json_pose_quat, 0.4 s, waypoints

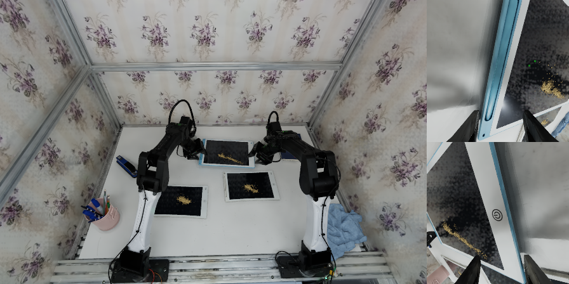R 467 -173 47, 19 47 -86, -37 -78 -51, 47. L 499 87 36, 5 -52 -85, 16 -84 52, 46. Camera -129 56 882, 65 -3 -76, -3 -100 2
{"right": {"position": [0.467, -0.173, 0.047], "rotation": [0.261, -0.942, 0.208, -0.043], "gripper": 0.047}, "left": {"position": [0.499, 0.087, 0.036], "rotation": [0.271, 0.959, 0.082, 0.003], "gripper": 0.046}}

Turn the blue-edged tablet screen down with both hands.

{"right": {"position": [0.446, -0.148, 0.075], "rotation": [0.305, -0.939, 0.151, -0.057], "gripper": 0.046}, "left": {"position": [0.466, 0.059, 0.076], "rotation": [0.319, 0.944, 0.075, 0.034]}}
